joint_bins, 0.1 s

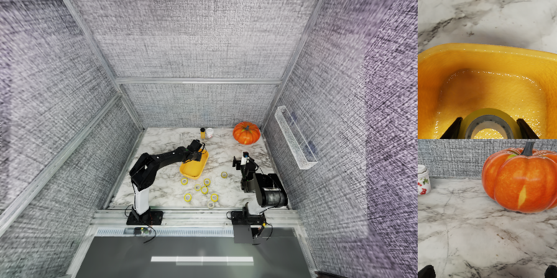R joints -1 89 12 63 -2 -2, 362 -307 98, 97 1 -24, 1 -100 3, 93. L joints -39 115 81 -25 -11 -21, 400 19 60, 50 -16 -85, -27 -96 2, 48. Camera -123 -70 878, 65 0 -76, 0 -100 0

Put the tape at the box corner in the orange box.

128 128 128 128 128 128 253 127 133 128 132 128 127 98
